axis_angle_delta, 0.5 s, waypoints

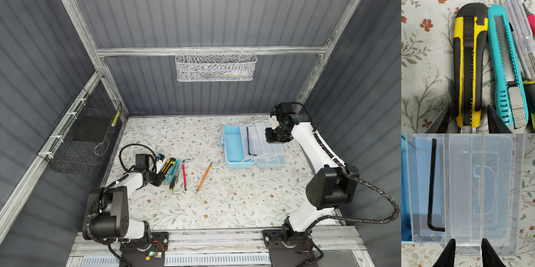R 394 -290 190, 37 -1 -93, -3 -100 0, 28. L 297 279 17, 43 -23 -87, -44 -90 2, 41. Camera -122 54 884, 63 0 -77, -2 -100 -2

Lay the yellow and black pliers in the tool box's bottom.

right position: 0.0 0.0 0.0; rotation: -0.65 0.41 0.64 0.1; gripper: 2.9
left position: -0.1 0.0 1.3; rotation: 0.03 -0.29 -0.96 0.1; gripper: 0.0
